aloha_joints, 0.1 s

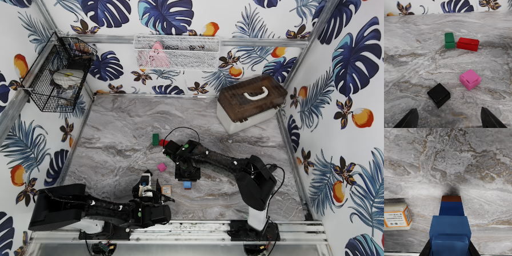R joints 55 106 81 -65 -1 55, 194 -23 88, -2 2 -100, 0 -100 -2, 31. L joints -83 79 20 -12 -70 -69, 182 143 80, 94 4 -34, 3 -100 -4, 68. Camera -123 -25 946, 57 -2 -82, 1 -100 2
[-1.443, 1.381, 0.343, -0.218, -1.218, -1.209, 0.74, 0.956, 1.858, 1.410, -1.128, -0.023, 0.957, 0.33]

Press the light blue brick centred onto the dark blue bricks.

[-1.443, 1.381, 0.343, -0.218, -1.218, -1.209, 0.73, 0.957, 1.868, 1.403, -1.124, -0.015, 0.947, 0.26]
